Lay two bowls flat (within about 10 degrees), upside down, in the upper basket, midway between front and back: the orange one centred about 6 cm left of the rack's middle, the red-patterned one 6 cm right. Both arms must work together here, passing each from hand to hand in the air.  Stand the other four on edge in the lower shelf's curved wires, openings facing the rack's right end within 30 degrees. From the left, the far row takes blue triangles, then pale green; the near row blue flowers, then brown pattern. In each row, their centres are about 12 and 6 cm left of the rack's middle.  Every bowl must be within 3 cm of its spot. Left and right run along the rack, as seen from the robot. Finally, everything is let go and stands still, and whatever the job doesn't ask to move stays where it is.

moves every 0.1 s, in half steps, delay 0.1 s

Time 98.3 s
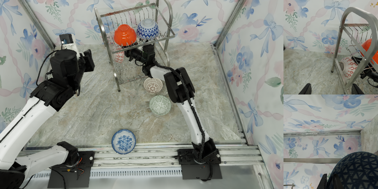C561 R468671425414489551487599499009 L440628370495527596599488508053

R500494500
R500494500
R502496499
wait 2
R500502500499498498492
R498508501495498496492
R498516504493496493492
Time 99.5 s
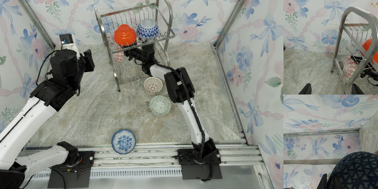C561 R467671426413493549489599495009 L440628370495527596599488508053

R501538502489494491492
R503530500496498491492
R502520496511500487492
R501512492524504483492
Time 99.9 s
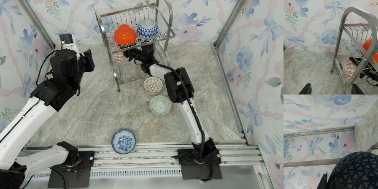C561 R466674426412497547492599491009 L440628370495527596599488508053

R501510487530506481492
R502510486530506481492
R501494484533506481492
R500492486535508480492
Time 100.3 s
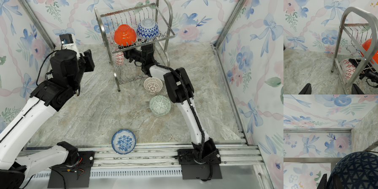C561 R466676425412498548499600502009 L440628370495527596599488508053

R502494489524508483492
R504498492515506487492
R504500495507504490492
R504502495504504492492
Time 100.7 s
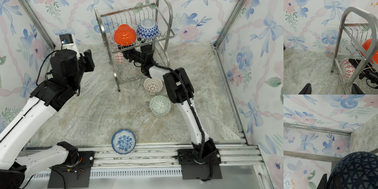C561 R465675424413496549503599514009 L440628370495527596599488508053

R504502495501504492492
R503502493500504493492
R503502493500502493492
R502500496
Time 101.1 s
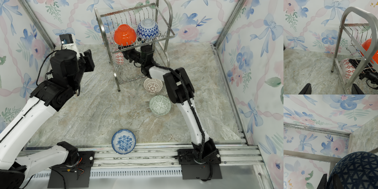C561 R466675424414497550506599515009 L440628370495527596599488508053

hold
hold
hold
hold
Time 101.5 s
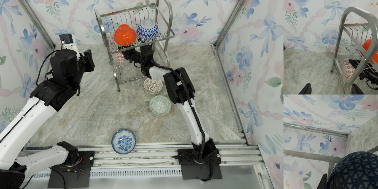C561 R466675424414499551508598516009 L440628370495527596599488508053

hold
hold
R499498498500498503526
R499498498500498503526
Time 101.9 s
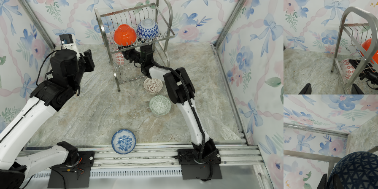C561 R466675424414499551508598515012 L440628370495527596599488508053

R499498498500498503520
hold
hold
hold
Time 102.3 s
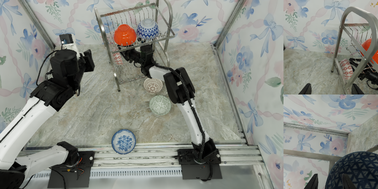C561 R466675424414499551507599514034 L440628370495527596599488508053

hold
hold
hold
hold
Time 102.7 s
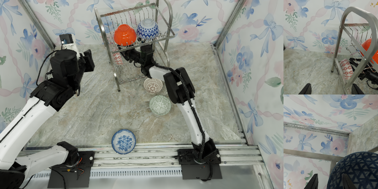C561 R466675423414498550507599515034 L440628370495527596599488508053

hold
R500504500
R500504500
R501504502
R501504502
R500504500
R498504501
R500504500
hold
R515494497497510492500
R531484492493520487500
R545476480495522486500
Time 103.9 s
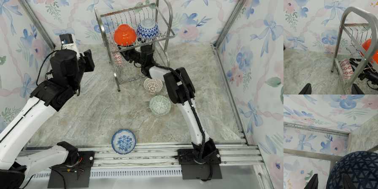C561 R467676423414500551508599514034 L440628370495527596599488508053

R554456476499520488500
R554450469501514492500
R550462464500510493500
R549476458498508494500
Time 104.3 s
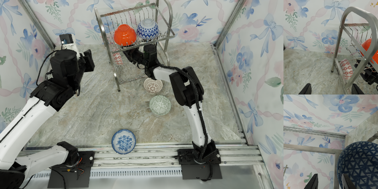C561 R473670417418505557513599511034 L440628370495527596599488508053

R547484456497506495500
R544486451498506497500
R540480449503506500500
R540476439507508503500
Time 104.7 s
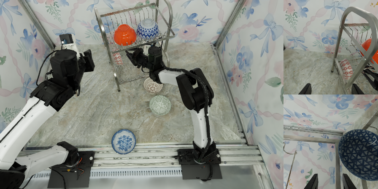C561 R479668408419509557516599507034 L440628370495527596599488508053

R540472432508508504500
R532472445508508504500
R529470445511506502500
R529474437512506499500
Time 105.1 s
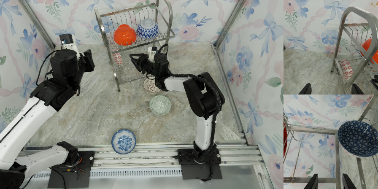C561 R486667398420508560516598507034 L440628370495527596599488508053

R534486424509506496500
R533488420512506489500
R535490421516508484500
R533494422516508478500
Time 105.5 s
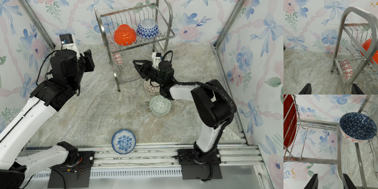C561 R491665385421509561518598509034 L440628370495527596599488508053

R534510424518508467500
R534524424516508457500
R533542432514508448500
R531554441512508442500
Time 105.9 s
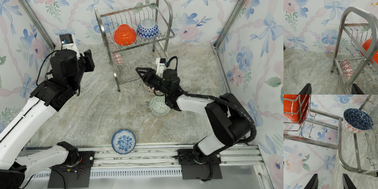C561 R495662372423512563530594519034 L440628370495527596599488508053

R530564449512508437500
R531572453509510434500
R532574455509508434500
R535572456509508434500
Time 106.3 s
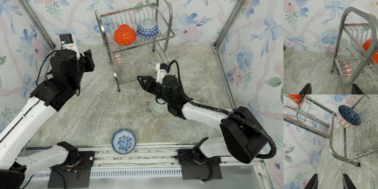C561 R498665362428523566551582527034 L440628370495527596599488508053

R539572458508508433500
R541570458508508433500
R543568457508508433500
R546568457508508433500
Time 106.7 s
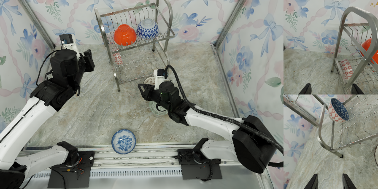C561 R500669355436536568570564532034 L440628370495527596599488508053

R549568458510508431500
R550564459510508431500
R555564460510510431500
R556560462510510431500
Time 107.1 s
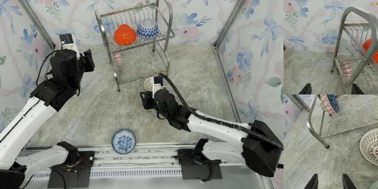C561 R503674347447547571584541535034 L440628370495527596599488508053

R559558463513510432500
R562554463513508432500
R554544476509508447500
R555538480508508450500
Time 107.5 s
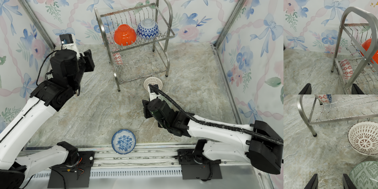C561 R506680340460554574591516537034 L440628370495527596599488508053

R550536481511508453500
R547534476511506453500
R541528485508506463500
R542528490507508465500
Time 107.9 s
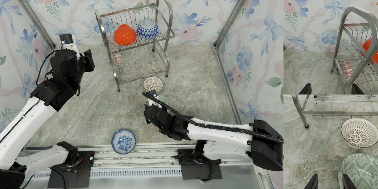C561 R509682337469556577593500538034 L440628370495527596599488508053

R540526491506506467500
R538528488506504467500
R538528488506504467500
R538528488507506465500
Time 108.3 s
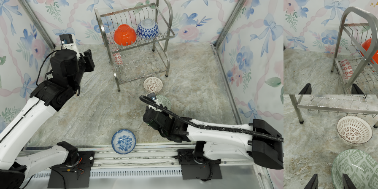C561 R512683335474556578592491537034 L440628370495527596599488508053

R536528489506506467500
R534526493503506470500
R530520498504506478500
R526514501503506483500
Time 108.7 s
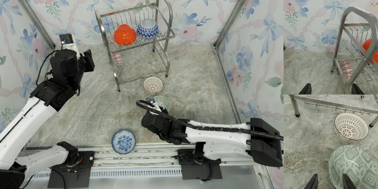C561 R513685333479557579591482537034 L440628370495527596599488508053

R523514501504506485500
R523514501502504486500
R520514500502504486500
R517514500501504487500
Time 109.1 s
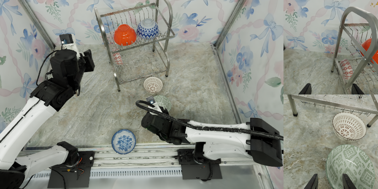C561 R514685333481557580591480536034 L440628370495527596599488508053

R514512500500502490500
R509506499501502494500
R504502499
hold
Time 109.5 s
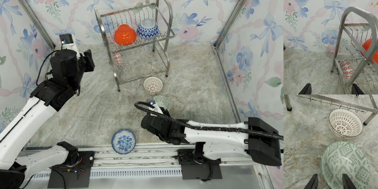C561 R516687333485557581590475535034 L440628370495527596599488508053

hold
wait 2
R487514524
R480528544
R472536557
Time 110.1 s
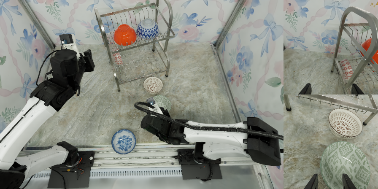C561 R516688334486557581591474534034 L440628370495527596599488508053

R466528549
R461520535501492509500
R463518524501492509500
R470522517500492507500
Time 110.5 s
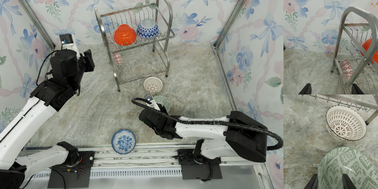C561 R515694341489558581591472532034 L440628370495527596599488508053

R475522513500492507500
R478514511500494507500
R481510511500494507500
R481510511500494507500
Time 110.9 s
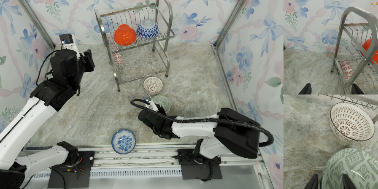C561 R513698343488557581591473533034 L440628370495527596599488508053

R485512510499494506500
R486516508498494504500
R486512508499496506500
R486508508499496506500
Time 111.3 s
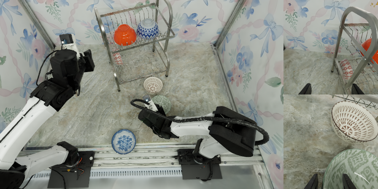C561 R513700344488557581591473533034 L440628370495527596599488508053

R487504507501496504500
R489500505500496503500
R488500504500494503500
R490500503
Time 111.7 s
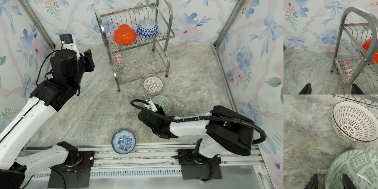C561 R512701344487557581591474532034 L440628370495527596599488508053

R490500503
R492502503
R494502502
R496502501
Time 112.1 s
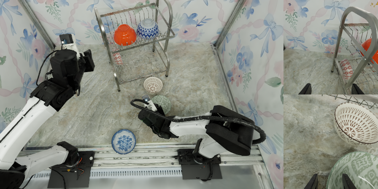C561 R511701344485557581591475534034 L440628370495527596599488508053

hold
hold
hold
hold
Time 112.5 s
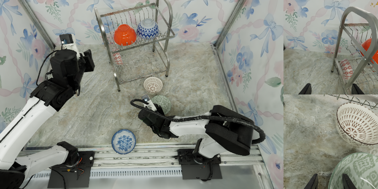C561 R511701344484557581590475535034 L440628370495527596599488508053

R502500499500502500466
R502500499500502500466
R503500500500502500486
R502502499500502500493
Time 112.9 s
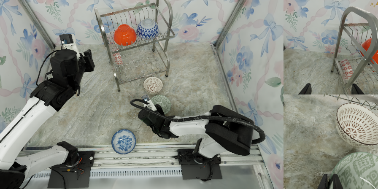C561 R511701344484557581590475535008 L440628370495527596599488508053

R502502499500502500493
R502502499500502500493
hold
hold
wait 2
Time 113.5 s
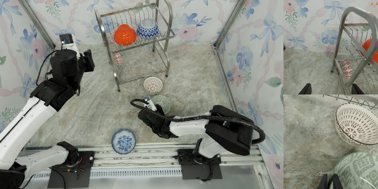C561 R511701345485556581591475534008 L440628370495527596599488508053

R503482500
R502462499
R500426500496498508493
R494390502496498522493
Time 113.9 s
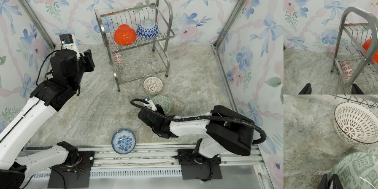C561 R512701344486558580590474534008 L440628370495527596599488508053

R481370511497498541493
R477374519496498550493
R476400522493498552493
R474416521491496553493
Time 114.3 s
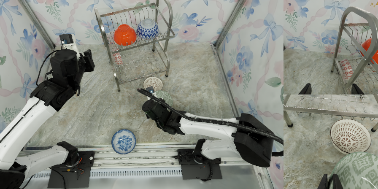C561 R512686346478558579594491533008 L440628370495527596599488508053

R466416524493494559493
R459408529497492564493
R456400534499492567493
R451392538502492572493
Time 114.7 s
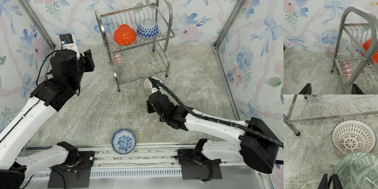C561 R512683349468560573594513531008 L440628370495527596599488508053

R446384541505490575493
R444380542507490579493
R445378544509490577493
R445380544510490579493
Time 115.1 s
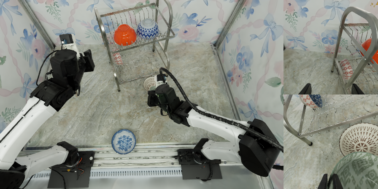C561 R509679353454555570588539526008 L440628370495527596599488508053

R447384546510490576493
R451384548510490576493
R455386547510490576493
R458382547513488577493
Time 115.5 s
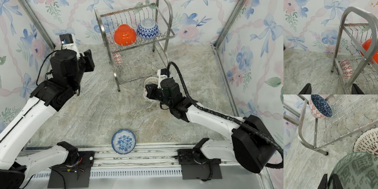C561 R506675360442546568574564521008 L440628370495527596599488508053

R459382546513488577493
R461382545515488576493
R463386541516488570493
R468388535517488564493
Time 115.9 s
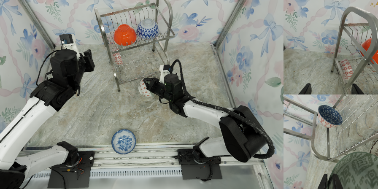C561 R503672367433532566554583514008 L440628370495527596599488508053

R473390531519490558493
R477392524523490545493
R480394520524490540493
R481396518525490539493
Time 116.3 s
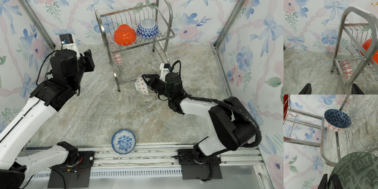C561 R501671372428522565537592509008 L440628370495527596599488508053

R484398522527492537493
R485400523527494537493
R485398520527494535493
R488400514528492529493
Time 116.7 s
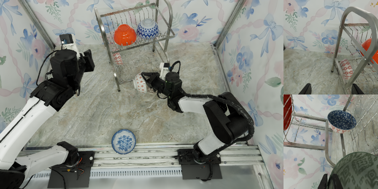C561 R500670374426516565527596507008 L440628370495527596599488508053

R490402507529492523493
R491404504530494521493
R491406504530494518493
R492410503529494516493
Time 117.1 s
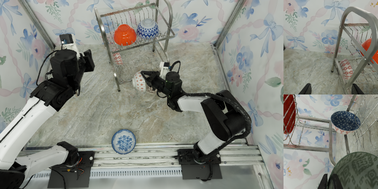C561 R500669375425512565522597507008 L440628370495527596599488508053

R492412503529494513493
R494420502527496513493
R497438500523498511493
R500454497517498507493
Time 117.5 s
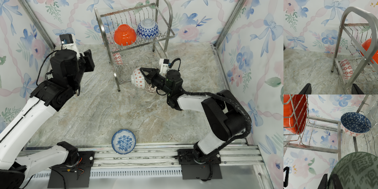C561 R499663376423505564518598513008 L440628370495527596599488508053

R502470496511500505493
R503480498507500503493
R502486499
R502494499
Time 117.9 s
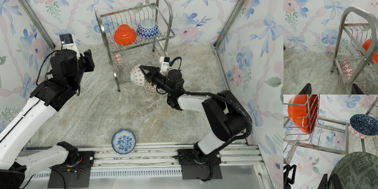C561 R499659376423499563515597519008 L440628370495527596599488508053

hold
R501504502
R501504502
R501504502
R500504500
R500504500
R500504500
R500504500
R500504500
R488504528
R475506555500498503493
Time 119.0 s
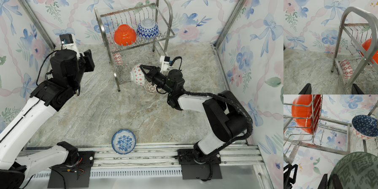C561 R499657376423498563514597520008 L440628370495527596599488508053

R471508565498496504493
R468530572495496503493
R468538572491494504493
R472530557493494505493
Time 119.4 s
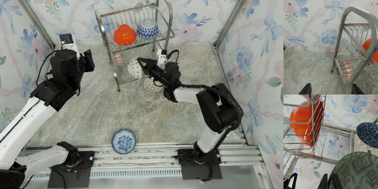C561 R495656386423496563513597522008 L440628370495527596599488508053

R473526561495494506493
R472528564493494507493
R471530565493494507493
R473538569493494507493
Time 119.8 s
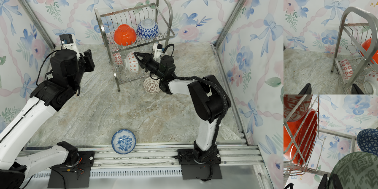C561 R490657397421493561509597523008 L440628370495527596599488508053

R474542573492492506493
R479540560492494506493
R481542560492494506493
R481546560489494505493
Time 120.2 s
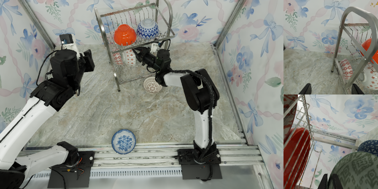C561 R487658408420490560506597524008 L440628370495527596599488508053

R479550574489492505493
R484556573486492505493
R490560561485494503493
R491564549484494502493
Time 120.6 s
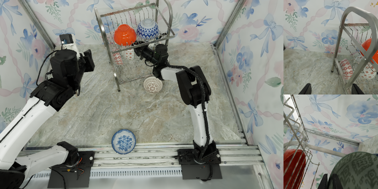C561 R484658419419485557501597526008 L440628370495527596599488508053

R489562540484494502493
R486558535484494502493
R489558533484496502493
R493558527484496502493
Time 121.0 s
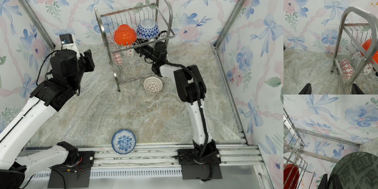C561 R483660425418484555498597526008 L440628370495527596599488508053

R494558526484498499493
R495558521484498499493
R493560515484498499493
R489562508484498499493
